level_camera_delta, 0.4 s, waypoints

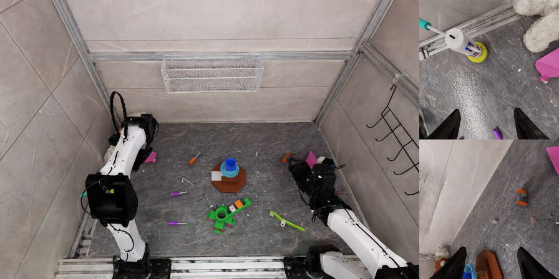R 345 721 462, -7 42 90, 53 79 -33, 61. L -303 710 464, -44 90 2, 32 14 94, 62. Camera 897, 0 77 64, 100 0 0

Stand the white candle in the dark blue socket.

R500500500500500500501 L440506486509459523501
